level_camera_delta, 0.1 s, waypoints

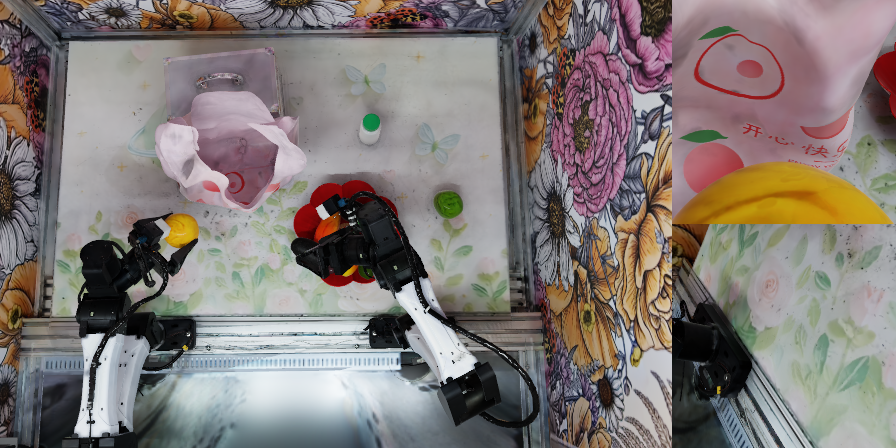R -46 1204 136, -85 52 5, 48 75 45, 90. L -324 1206 180, 65 37 66, 71 1 -71, 75. Camera 1410, 0 99 16, 100 0 0

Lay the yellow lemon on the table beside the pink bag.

R504504498509496488498 L472506505496501501460
